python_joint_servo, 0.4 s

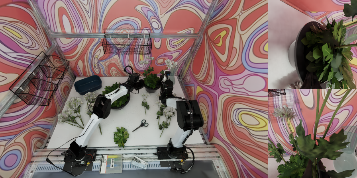R joints 5 100 51 48 5 6, 513 -284 227, 100 -2 -1, -2 -99 -10, 5. L joints -38 152 134 -12 14 -53, 540 -158 101, 52 -70 -49, -14 -63 76, 3. Camera -145 -34 857, 64 -2 -77, -2 -100 1
right.servo_j([0.082, 1.738, 0.894, 0.840, 0.086, 0.108])
right.gripper.move(0.005)
left.servo_j([-0.661, 2.646, 2.336, -0.202, 0.245, -0.918])
left.gripper.move(0.003)

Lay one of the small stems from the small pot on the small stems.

right.servo_j([0.044, 1.549, 0.834, 0.440, 0.089, 0.136])
right.gripper.move(0.003)
left.servo_j([-0.661, 2.660, 2.323, -0.250, 0.245, -0.919])
left.gripper.move(0.002)
